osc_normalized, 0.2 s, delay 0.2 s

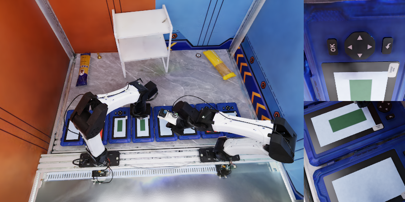R 136 -49 105, 21 54 -82, 93 -37 0, 0. L 204 90 68, -7 1 -100, -1 -100 -1, 10. Camera -179 48 912, 50 -2 -87, -4 -100 0

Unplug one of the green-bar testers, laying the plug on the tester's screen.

[-0.002, 0.002, 0.004, 0.008, 0.049, -0.147, 1.00, -0.054, 0.008, -0.052, 0.009, -0.030, -0.006, 1.00]
